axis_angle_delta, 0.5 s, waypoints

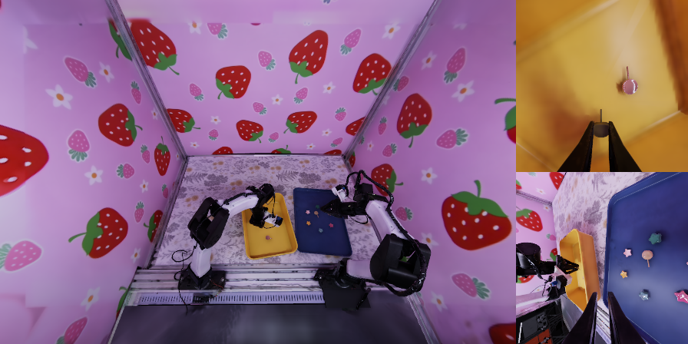R 266 -260 145, 31 67 -67, -1 -70 -71, 16. L 237 40 41, -16 -16 -97, -93 36 10, 19. Camera -105 60 889, 63 0 -78, -1 -100 0

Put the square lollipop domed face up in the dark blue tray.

right position: 0.0 0.1 0.0; rotation: 0.44 0.82 0.37 0.4; gripper: 1.5
left position: 1.2 -1.0 5.2; rotation: -0.71 -0.71 -0.02 5.4; gripper: 1.5
